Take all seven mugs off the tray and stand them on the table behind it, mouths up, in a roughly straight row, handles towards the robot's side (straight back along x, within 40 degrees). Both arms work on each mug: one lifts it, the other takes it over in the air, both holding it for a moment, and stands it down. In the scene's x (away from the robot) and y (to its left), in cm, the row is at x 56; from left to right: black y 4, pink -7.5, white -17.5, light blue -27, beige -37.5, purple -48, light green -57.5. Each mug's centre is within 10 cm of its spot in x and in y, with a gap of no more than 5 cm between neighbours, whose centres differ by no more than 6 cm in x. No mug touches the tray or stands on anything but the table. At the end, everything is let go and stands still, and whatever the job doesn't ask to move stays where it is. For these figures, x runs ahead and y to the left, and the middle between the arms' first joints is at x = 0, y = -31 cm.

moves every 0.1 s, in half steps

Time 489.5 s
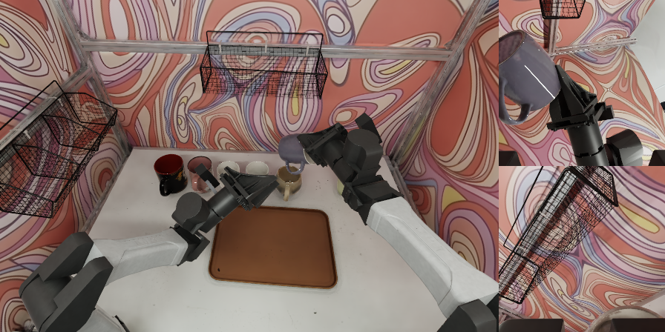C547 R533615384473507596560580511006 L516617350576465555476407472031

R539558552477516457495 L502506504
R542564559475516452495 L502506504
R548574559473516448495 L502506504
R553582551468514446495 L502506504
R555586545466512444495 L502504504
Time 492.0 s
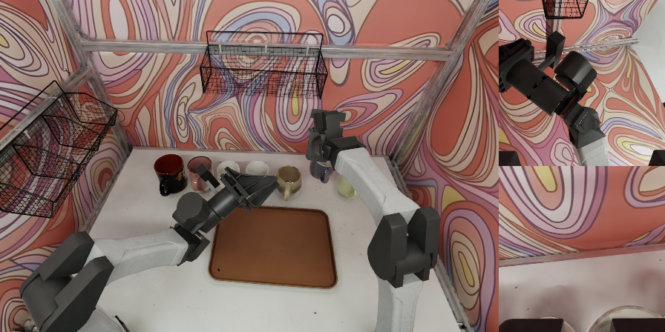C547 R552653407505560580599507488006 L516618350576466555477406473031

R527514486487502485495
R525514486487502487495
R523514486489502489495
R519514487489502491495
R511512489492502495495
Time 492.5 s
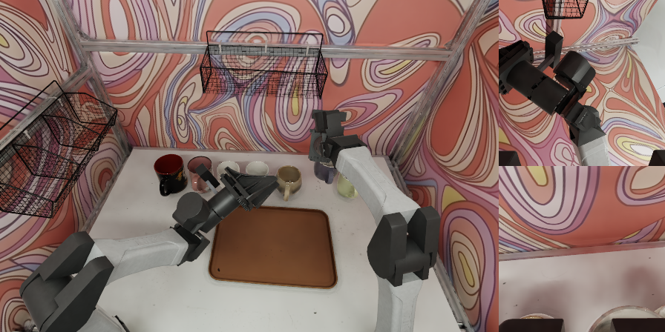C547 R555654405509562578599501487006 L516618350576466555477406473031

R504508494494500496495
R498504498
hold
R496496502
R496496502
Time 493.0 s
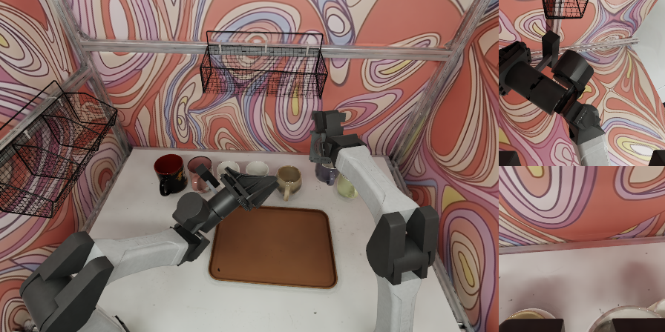C547 R555655405510564576599499487006 L516618350576466555477406473031

R496498502
hold
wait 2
R497530508496500504495
R495558518492500505495
R493568520490500507495
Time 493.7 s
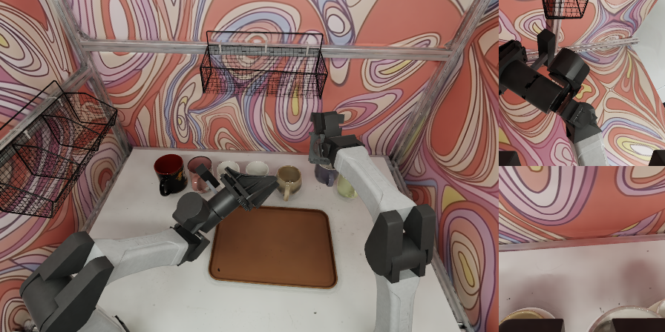C547 R555659405511566574599498487006 L516618350576466555477406473031

R492580525491500509495
R492570527495500510495
R490556529499500512495
R488546529501500514495
R487528523503498514495
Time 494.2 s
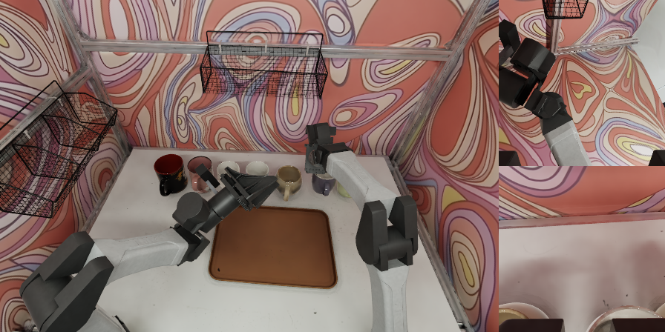C547 R555675408511573568599497487006 L516618350576466555477406473031

R487522521505498514495
R487514519507500514495
R487516519507500512495
R489526515505500512495
R491532509503500510495
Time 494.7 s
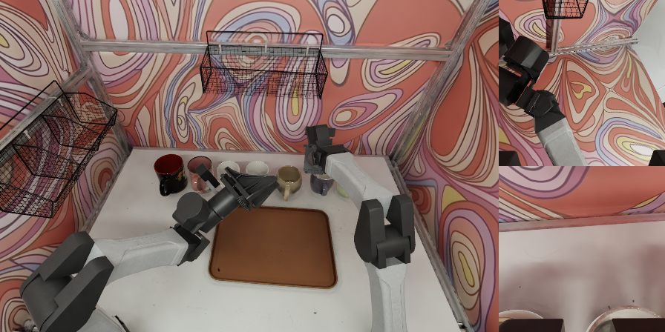C547 R555677410510572569599499487006 L516618350576466555477406473031

R490534505501500510495
R492536503501500510495
R492536503501500510495
R492534503501500510495
R492526503501500510495
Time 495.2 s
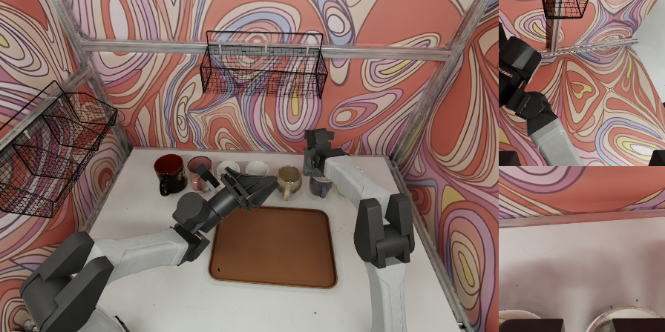C547 R555680410510572569599499487006 L516618350576466555477406473031

R492520503501500510495
R492518503501498508495
R492518501501498508495
R492518501501500508495
R494516500499500508495
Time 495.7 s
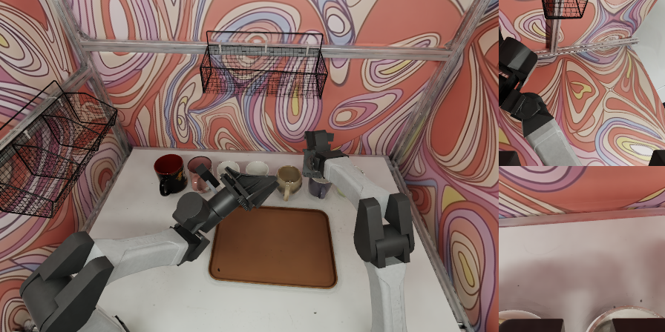C547 R554682410508572569599501488006 L516618350576466555477407473031

R496508500
R498502502
hold
hold
hold
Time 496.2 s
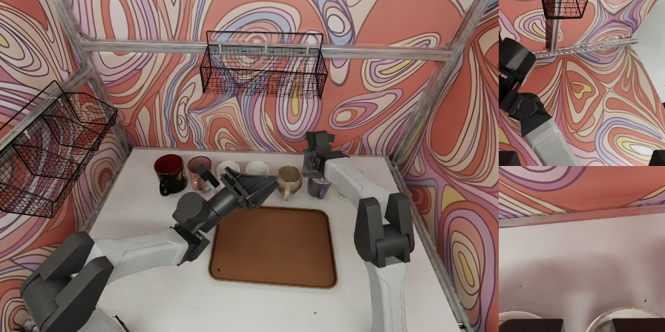C547 R554682411506572569599503487006 L516618350576465555477407473031

hold
R500500498500500498515
R500500498500500498515
R500484496500500498515
R501470488
R501446480
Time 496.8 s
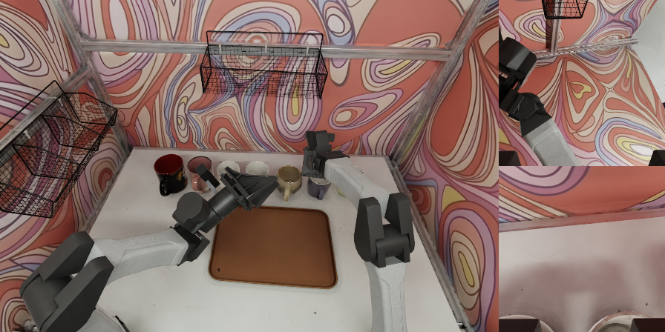C547 R554682411506571571599504487021 L516618350576465555477407473031

R500422474
R502402466
R503392458
R506388443
R508390433
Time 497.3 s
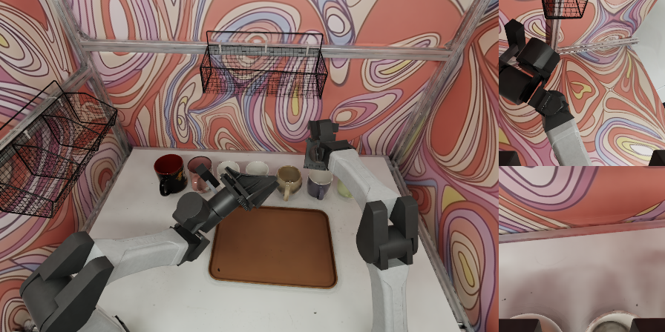C547 R554669410506570571599504487021 L516618350576465555477407473031

R509410421494500498500
R509432419494500498500
R507456421492500497500
R507480425488500497500
R504492438488500497500
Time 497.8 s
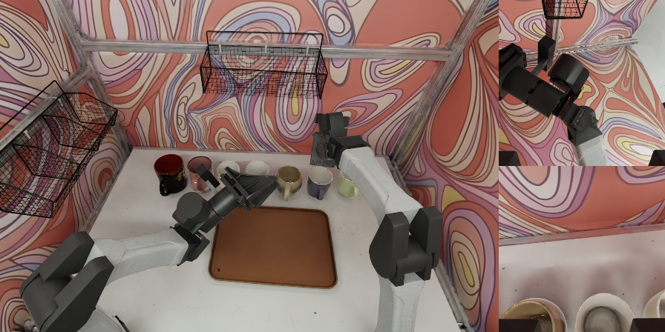C547 R556658402506568573599505488021 L516618350576465555477407473031

R504498442488500497500
R503494446490500497500
R503486448492500497500
R501482450494500498500
R501480450
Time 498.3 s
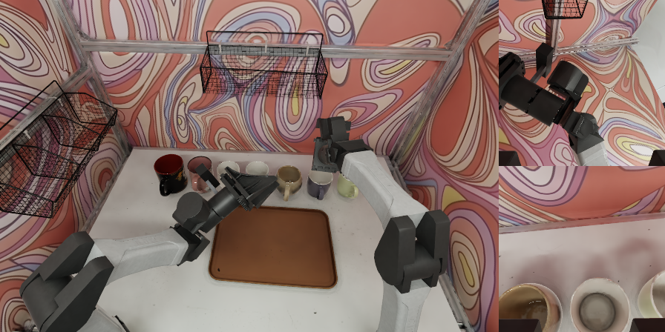C547 R557659397506570571599504487021 L516618350576465555477407473031

R499482456
R498482464
R496484470
R496488472
R496488472
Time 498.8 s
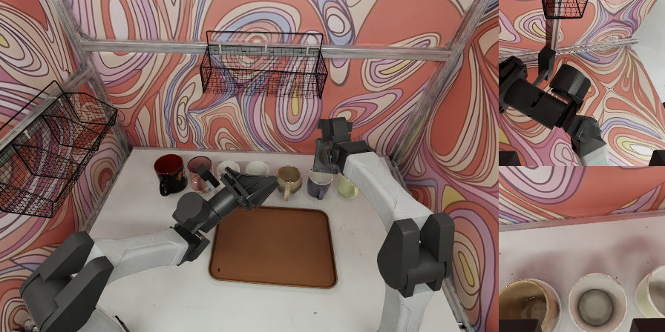C547 R557658395506570571599504487021 L516618350576465555477407473031

R496486472
R496488474
R499492478
R503502486496502496500
R505510492496502496500
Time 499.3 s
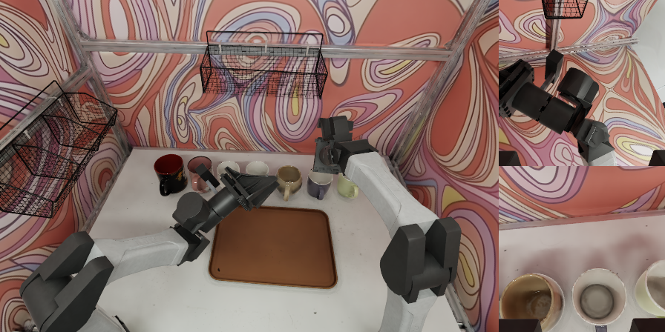C547 R556656392506571570599504488021 L516618350576465555477407473031

R506512496
R502506500
hold
R500500504
R498500504
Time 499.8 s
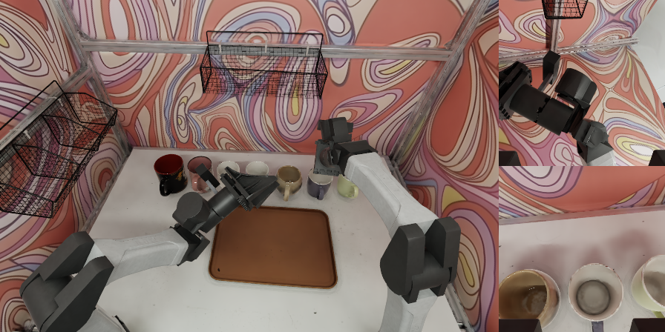C547 R557657391507572569599503487021 L516618350576465555477407473031

R498500504
R498500504
R498500504
R498500504
R498500504
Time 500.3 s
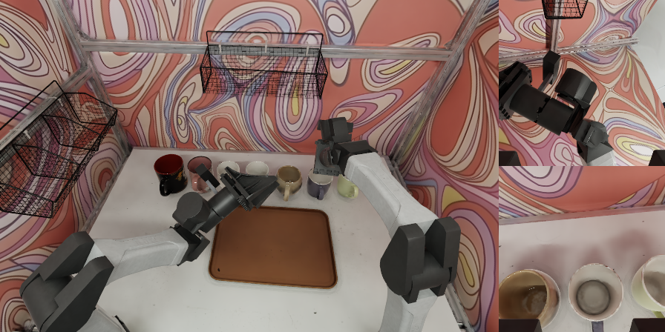C547 R556657391507572569599502487021 L516618350576465555477407473031

R498500504
R498500504
R498500504
R500500504
R500500504
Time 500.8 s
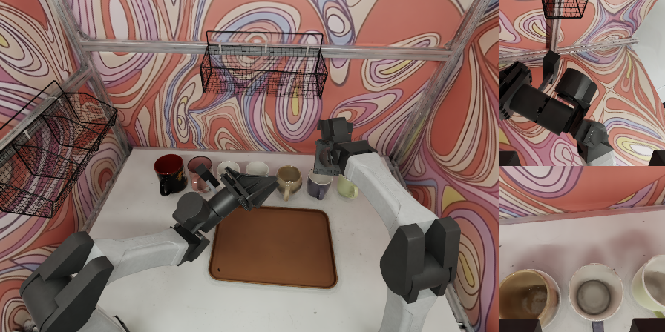C547 R556657391507572569599502487021 L516618350576465555477407473031

R500500504
R500500504
R500500504
R500500504
R500500504
done
